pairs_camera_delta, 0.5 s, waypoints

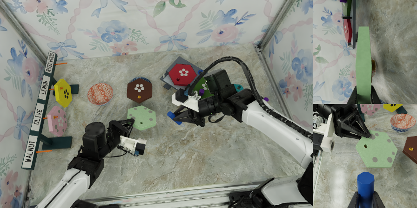R 73 44 712, -82 30 49, 4 -82 57, 19. L -95 73 765, 54 -46 71, -18 76 63, 15. Camera 853, -2 -47 -88

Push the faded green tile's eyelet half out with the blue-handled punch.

R: position x=+71 y=+58 z=+33 rotation rx=+2.9 ry=+20.0 rz=-18.6 grip=-19 | L: position x=+5 y=-1 z=-13 rotation rx=-16.6 ry=+16.2 rz=-3.7 grip=-15
